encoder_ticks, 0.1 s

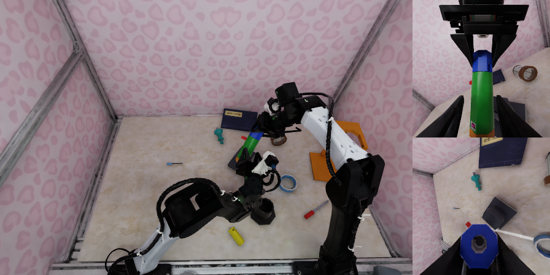R joints 15 116 116 -64 -23 27, 450 -121 216, 29 48 -83, -5 -86 -51, 44. L joints -62 128 68 71 -56 40, 374 -90 179, 99 -9 9, -3 -86 -51, 55. Camera -108 85 871, 63 -1 -78, -1 -100 0
2213,3363,3363,1323,1791,2357,44,1347,3508,2823,2860,1416,2506,55

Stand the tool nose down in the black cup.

2213,3363,3363,1323,1790,2357,0,1347,3456,2769,2822,1452,2475,55
